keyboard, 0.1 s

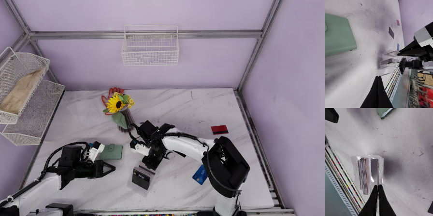R -59 802 323, -31 94 -13, 44 26 86, 1. L -220 802 310, 79 55 26, 61 -77 -20, 0. Camera 882, 0 78 63, 100 0 0

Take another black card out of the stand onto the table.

R> d2 r12 w2 x1
